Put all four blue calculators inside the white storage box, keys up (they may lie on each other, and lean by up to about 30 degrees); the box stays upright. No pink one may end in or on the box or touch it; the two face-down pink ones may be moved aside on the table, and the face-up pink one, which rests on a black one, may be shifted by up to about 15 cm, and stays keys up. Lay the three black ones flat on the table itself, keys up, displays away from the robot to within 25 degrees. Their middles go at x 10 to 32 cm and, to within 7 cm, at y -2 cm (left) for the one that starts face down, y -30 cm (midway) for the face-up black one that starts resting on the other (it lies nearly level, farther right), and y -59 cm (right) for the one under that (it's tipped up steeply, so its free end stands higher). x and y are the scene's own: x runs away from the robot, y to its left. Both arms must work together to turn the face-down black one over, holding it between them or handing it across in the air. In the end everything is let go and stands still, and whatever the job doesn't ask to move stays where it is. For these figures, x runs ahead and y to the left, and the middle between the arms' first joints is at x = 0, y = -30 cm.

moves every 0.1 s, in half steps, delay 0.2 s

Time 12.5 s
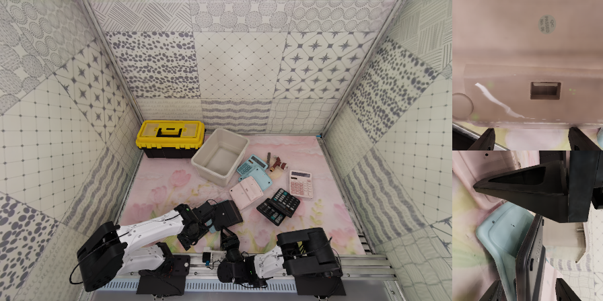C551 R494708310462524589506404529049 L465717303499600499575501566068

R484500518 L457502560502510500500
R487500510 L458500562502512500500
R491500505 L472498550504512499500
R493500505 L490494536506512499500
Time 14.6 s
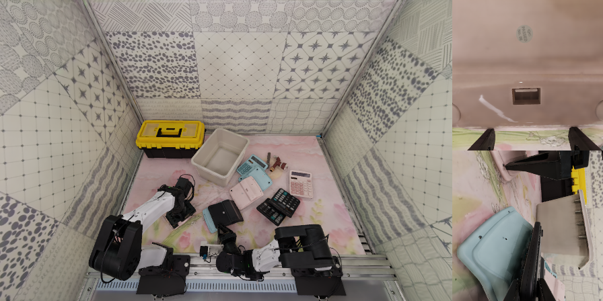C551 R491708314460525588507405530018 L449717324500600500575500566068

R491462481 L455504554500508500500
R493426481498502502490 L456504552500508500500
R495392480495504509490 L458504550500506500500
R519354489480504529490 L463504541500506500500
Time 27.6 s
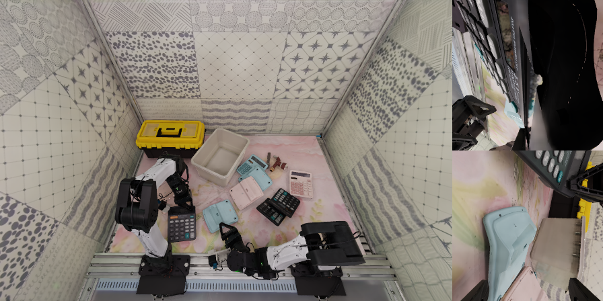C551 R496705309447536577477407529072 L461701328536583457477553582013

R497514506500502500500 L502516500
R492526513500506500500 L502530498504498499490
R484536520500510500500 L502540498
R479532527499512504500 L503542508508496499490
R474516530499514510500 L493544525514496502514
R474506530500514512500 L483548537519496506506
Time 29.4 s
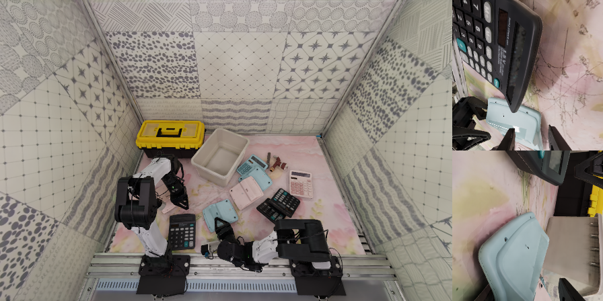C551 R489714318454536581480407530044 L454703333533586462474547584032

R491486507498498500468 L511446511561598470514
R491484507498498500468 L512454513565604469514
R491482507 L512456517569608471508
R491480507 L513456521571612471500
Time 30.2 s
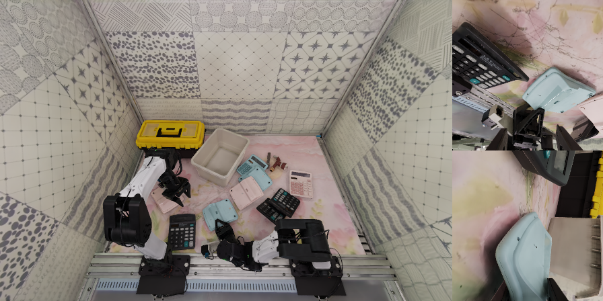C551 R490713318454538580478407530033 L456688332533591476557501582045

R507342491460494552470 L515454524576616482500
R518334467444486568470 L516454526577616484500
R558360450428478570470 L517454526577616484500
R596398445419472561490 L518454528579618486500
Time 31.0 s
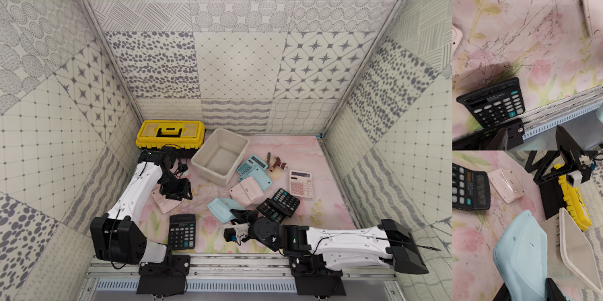C551 R505675314429539558518430569031 L459679331534594491592465483045

R474474517405510575490 L542450525580618482500
R454462520413508576490 L546448524580618480500
R440456520426504568490 L549446524582618479500
R434446521440502562490 L552444528584618477500
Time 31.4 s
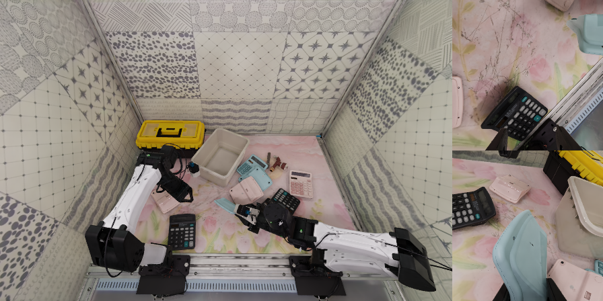C551 R510680320424545548541475588031 L461675330537593496567471432045

R445430513462498551490 L554444527586616477500
R457414510483496542490 L556442529588614477500
R469408506499496536490 L556444531588604477500
R477416507504496530490 L557446533583596475500
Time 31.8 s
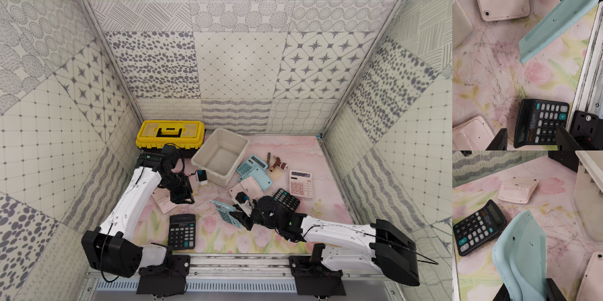C551 R505685322420546538548511587031 L466671329542590498519489403045

R481424509505496526490 L557454535576582476500
R481426509507496525490 L557460535570570479500
R485432508509498521490 L547464534556550481500
R491450505508498515490 L536466532544532482500
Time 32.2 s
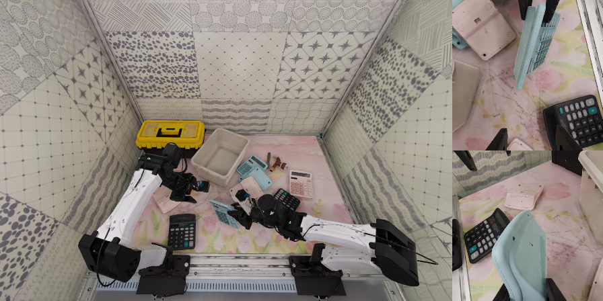C551 R503682322417542536547517587031 L471668329548587501477513403045

R496474502505500507490 L526470529534518483500
R500494502 L524472527530514486500
R502506502 L524472527526510486500
R502508500 L523472525526510486500
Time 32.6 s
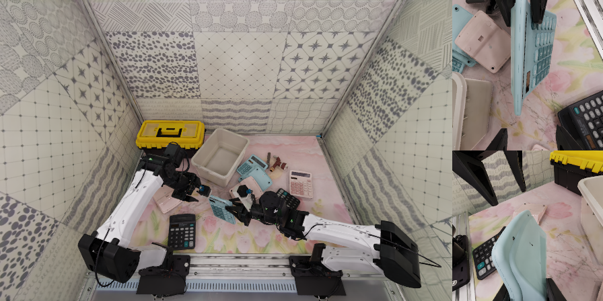C551 R501674323413533537544518588031 L473667329551586502465523409045

R502508500 L521476523523508487500
R502508502 L517480520517504490500
R502508500 L510488517511502494500
R502508500 L506494511506500497500
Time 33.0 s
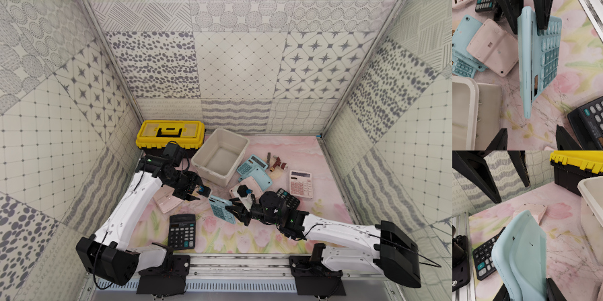C551 R501674323413533537544518588031 L475665331554584507463531413045

R502508500 L503498508
R502508500 L501498504
R502508500
R502508500
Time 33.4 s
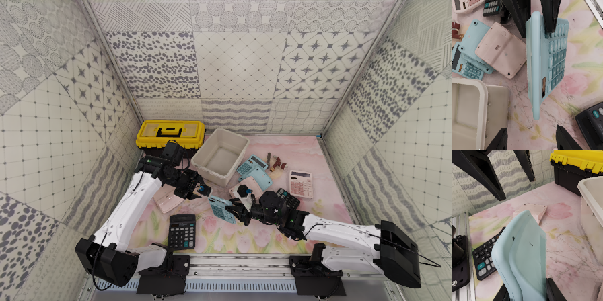C551 R501674323413533537544518588031 L476664332556582509463535414045

R502508500
R502506500
R500504500
hold
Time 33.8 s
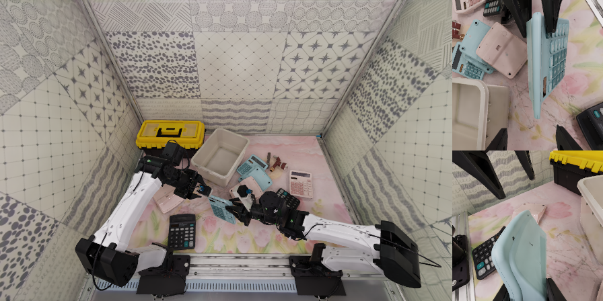C551 R501674323413534537544518588031 L476664332556582509463535414045

hold
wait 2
L513518494500494502500
L527534488501490504500
L533550492501490504500
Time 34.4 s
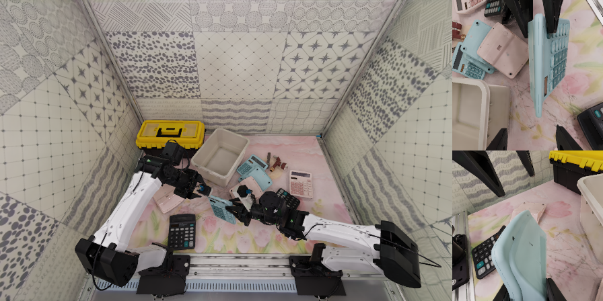C551 R501674323414534537545518588031 L477663332556582510463536414045

L527552503502488504500
L520544518504488503500
L517538520506490501500
L512528519506492501500
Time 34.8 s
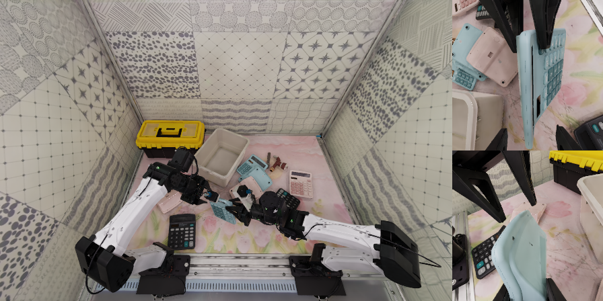C551 R501674323414534537545518588031 L482670329555583508463533413045

L508526515504492501500
L504518512504494501487
L499516508502494504487
L497512506501496504493
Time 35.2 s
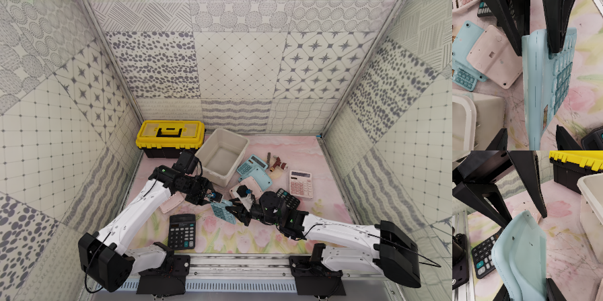C551 R501675323414534537545518588031 L485673331556582510465535413043

L494512503
L494512503
L494512503
L494512503
L496510501
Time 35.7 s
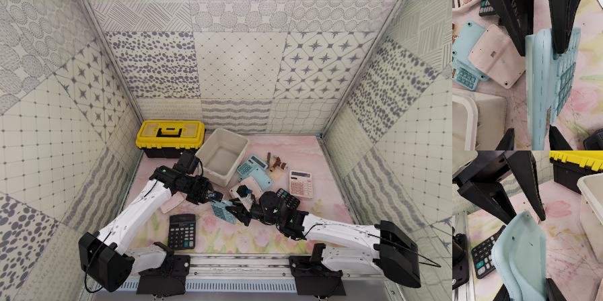C551 R501675323414534537545518588031 L485674331556582511465535413033

L498506500
hold
hold
hold
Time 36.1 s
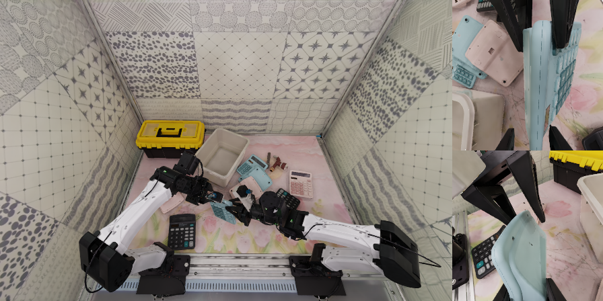C551 R501675323414534537545518588031 L485675332554583512466535413033

L500500500500500500467
L500500500500500500467
L500500500502500500487
L500498500502500500487
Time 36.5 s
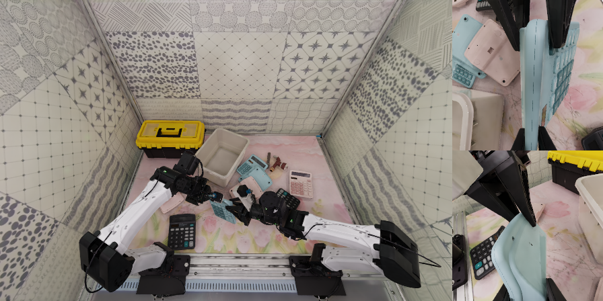C551 R501674324414534538546517587031 L485675332554583512466534413013

L500498500502500500487
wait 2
R500500498500498502528
R500500498500498502528
R500500498500498502524
R502504498 L502494500
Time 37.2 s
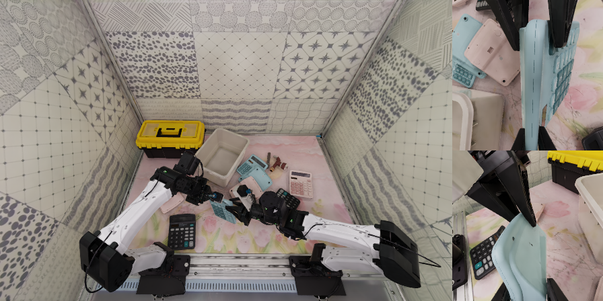C551 R501674324414534538545518588045 L485676332553584512466534413013

R502508500 L504494499
R504508499 L504494499
R504508499 L504494499
R525502491 L504494499
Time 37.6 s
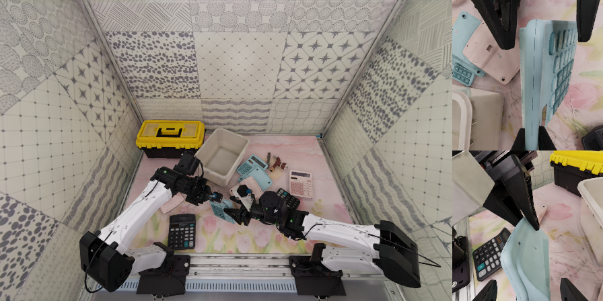C551 R501673323413533537544518588057 L484676332553584512466535413013

R546494482 L502496500
R578498478495506491500 L502496500
R598510477491510481500 L502496500
R611558502482528452500 L505488507492486497490
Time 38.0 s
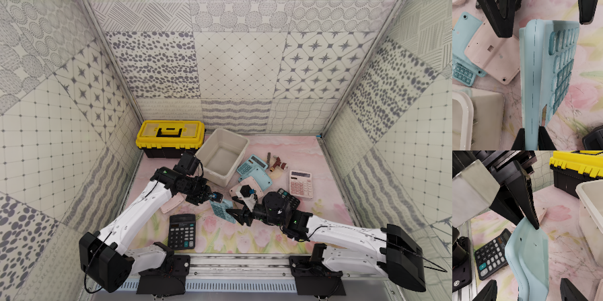C551 R504670322412530538544518588057 L484676332553584513466535413013

R620606523474546427500 L508482517485472496490
R636630535471558403500 L512470531475450493490
R654618536474562392500 L514464543467434494490
R675598526481560385491 L515462553457416492490
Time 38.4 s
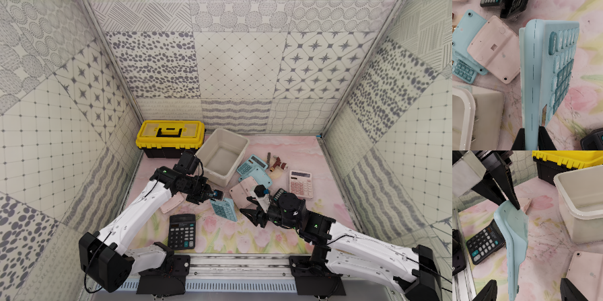C551 R518672322423544546557514581057 L485674333554583514473533410013

R691578513485556383491 L512460559451402492490
R697566499486546379495 L512460563448392489490
R698556488486538375500 L510460565448386487490
R679552479483524381500 L511462567449384480490
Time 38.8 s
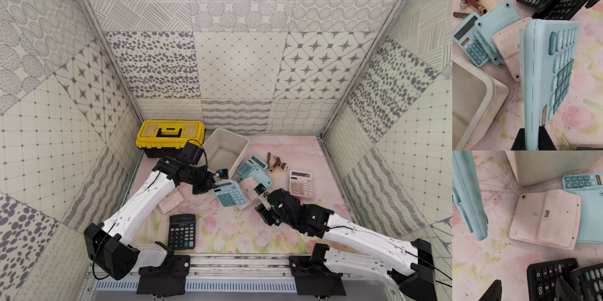C551 R537684327467576555576487564049 L489666341553582519511516402013

R658548471482514389500 L509464571451382478490
R625550466478506412500 L508464576454382474490
R596550465479502430500 L508464580458382469490
R571532473484502454500 L505468582461382467490
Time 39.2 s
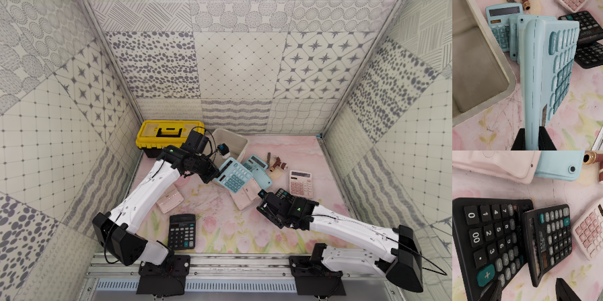C551 R558694325516586549566454559049 L492658350550582528560490421013

R556518479490502467500 L501470587465382464490
R541500487497502476500 L495478589471388465490
R537498487497502480500 L492482592478394469490
R537498489497502480500 L489488588484406472490
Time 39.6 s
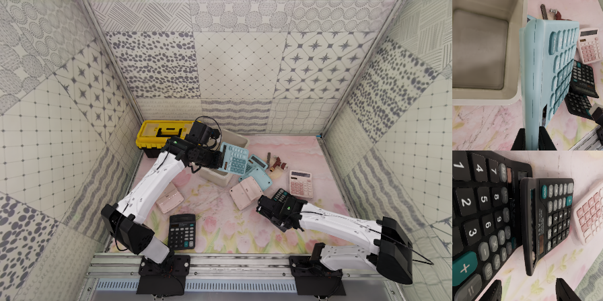C551 R563699323529585543559448562049 L494653360546581537588465467013

R537498489497502480500 L487490584491414475490
R533500490498502482500 L483496583493420477490
R525500491496500486500 L481500585495422478490
R515500494497500492500 L483506589497424478490
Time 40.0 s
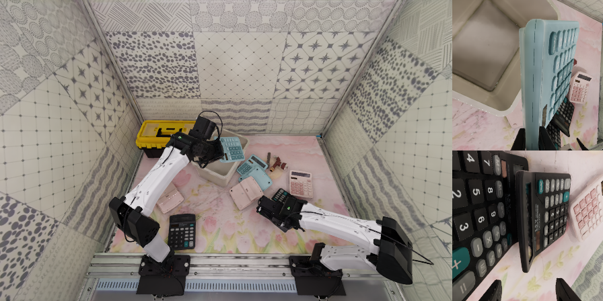C551 R565699322533584543557446562049 L494653368540580544586451511013

R508500497 L486512591497424478490
L490528590495426478490
L496538591495428478490
L507556582492440483490
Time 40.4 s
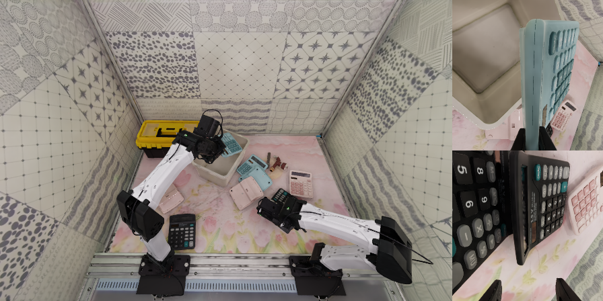C551 R568699321537583542554444563049 L494656376534580549572444542013

L515568573490450487490
L518580564489462491490
L518586558489468493490
L515582553491474495490
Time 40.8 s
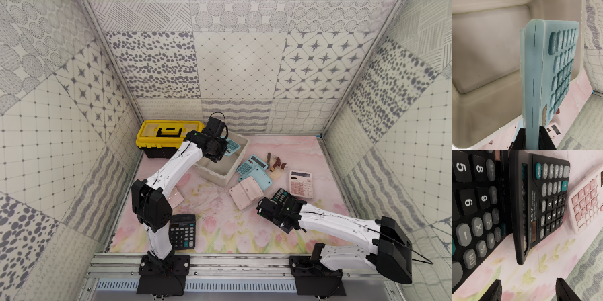C551 R568699321537583542554444563049 L497667383528583548553445564013

L512578547493478495490
L503554536498484498490
L495536527500488502490
L491520521502492504490
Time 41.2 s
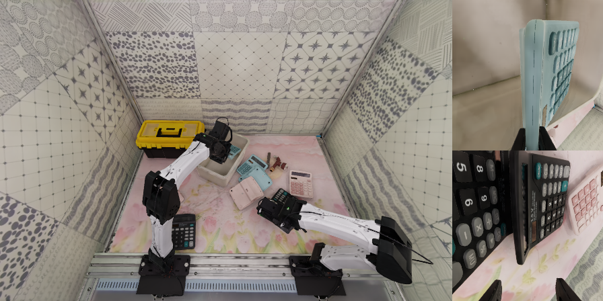C551 R568699321537583542554444563049 L500679388527586544543448574013

L491516521505494505490
L488516520505494507490
L488518518505496507490
L488518516503496508490
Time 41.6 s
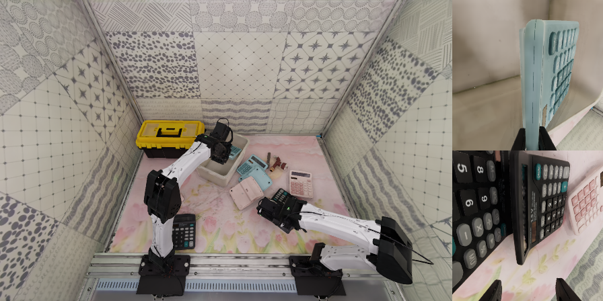C551 R568699321537583542554444563049 L501680389528585544540448575013

L489516511501496508490
L491510507501498506490
L493500505
L496494502
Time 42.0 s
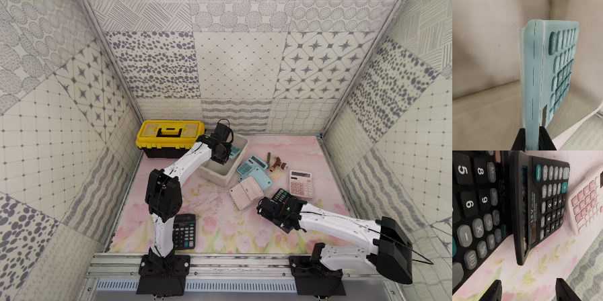C551 R568699322537583542554444563049 L501683390526586545540448575013

L498494502
L498494502
L498494500
L498494500
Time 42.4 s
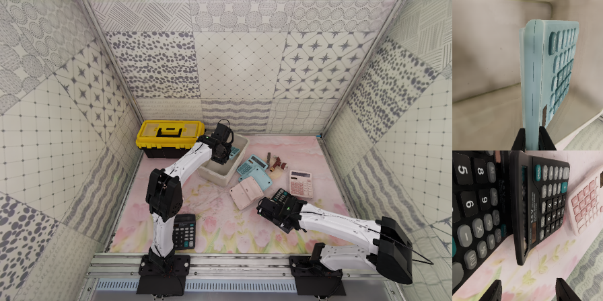C551 R568699322537583542554444563049 L500683391524586545541449576013

L500494500
L502494500
L502494500
L502494500
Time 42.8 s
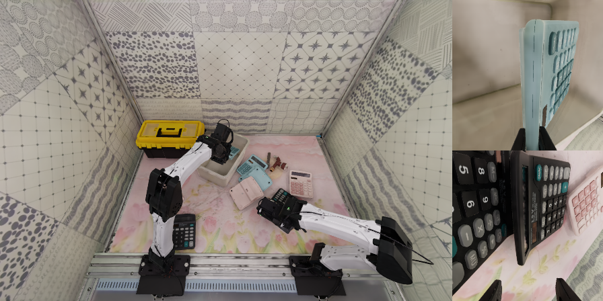C551 R568699321537583542554444563049 L500683391524586545541449575013

L502494500
L502494500
L502494500
L502494500
L502494500
L502494500
R505514509502498498500 L502518504
R509528519 L501544508502498500490
R513532523 L502576512
R509526525 L502604512502498500490
R506524528 L502604514
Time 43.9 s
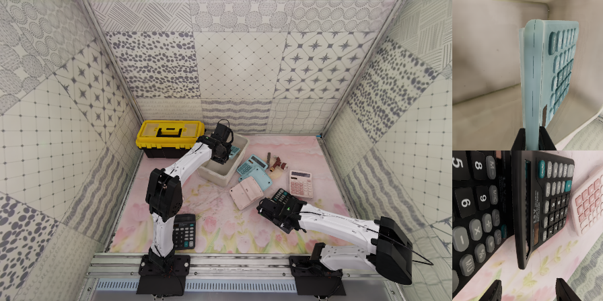C551 R570702322537583541554444563049 L500685392525585547540447575013

R508526529 L505600520
R510524529 L507586521
R508522527 L507574519
R501514522504496499495 L501568506491500507514
